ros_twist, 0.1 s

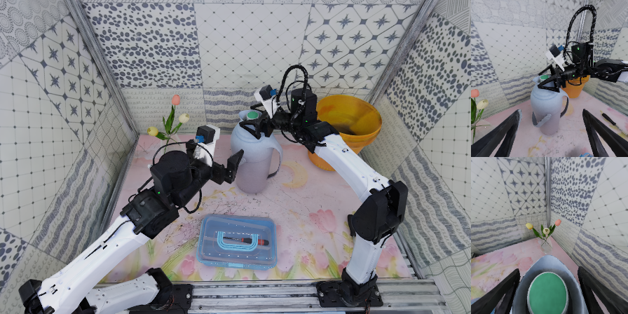R 460 15 372, 45 87 -21, 89 -46 2, 78. L 277 90 424, 83 -55 -8, -55 -84 -1, 86. Camera -133 69 885, 63 -1 -77, -1 -100 0

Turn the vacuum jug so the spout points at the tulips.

right_twist: {linear: {x: 0.000, y: 0.000, z: 0.000}, angular: {x: 0.00, y: 0.00, z: 0.00}}
right_gripper: {position: 0.064}
left_twist: {linear: {x: 0.000, y: 0.000, z: 0.000}, angular: {x: 0.00, y: 0.00, z: 0.00}}
left_gripper: {position: 0.087}
